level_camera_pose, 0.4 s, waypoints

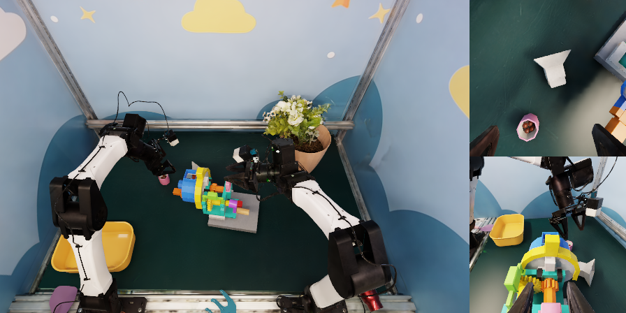R -14 642 455, -96 25 15, 15 -2 99, 37. L -254 752 585, 50 83 26, 53 -5 -85, 96. Camera 898, 0 77 63, 100 0 0
R497661364404525515515498599037 L437688396550583526553495415096

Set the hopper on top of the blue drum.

R497661364404525516515498599037 L441690410531587538578499438097
